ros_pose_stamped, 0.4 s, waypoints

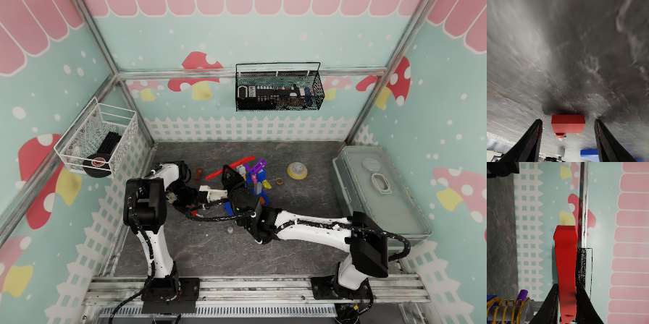R 306 99 316, 94 33 0, -1 3 100, 17. L 309 273 19, -21 -22 -95, 92 -37 -11, 55. Camera -115 47 883, 63 -1 -78, -1 -100 0
right_pose: {position: {x: 0.3064, y: 0.0987, z: 0.3161}, orientation: {x: 0.400, y: 0.584, z: 0.571, w: 0.416}}
right_gripper: {position: 0.0170}
left_pose: {position: {x: 0.3090, y: 0.2732, z: 0.0189}, orientation: {x: 0.814, y: 0.560, z: -0.147, w: 0.031}}
left_gripper: {position: 0.0549}

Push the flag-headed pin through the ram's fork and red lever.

right_pose: {position: {x: 0.3064, y: 0.0987, z: 0.3162}, orientation: {x: 0.401, y: 0.583, z: 0.571, w: 0.416}}
right_gripper: {position: 0.0036}
left_pose: {position: {x: 0.3083, y: 0.2724, z: 0.0211}, orientation: {x: 0.813, y: 0.563, z: -0.148, w: 0.032}}
left_gripper: {position: 0.0200}
